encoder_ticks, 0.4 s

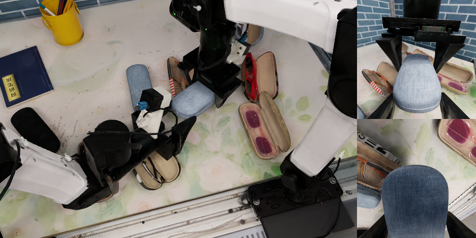R joints 28 92 74 -74 -5 86, 232 -165 134, -9 9 -99, -86 -51 3, 73. L joints -68 104 29 68 -9 -6, 191 -95 138, 51 -85 -12, -85 -53 9, 57. Camera -143 -11 694, 50 -12 -86, -25 -97 -1
2364,3090,2886,1204,1994,3031,73,1280,3231,2379,2821,1945,1975,57

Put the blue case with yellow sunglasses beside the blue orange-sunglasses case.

2364,3091,2887,1205,1994,3030,45,1280,3231,2379,2821,1947,1975,45
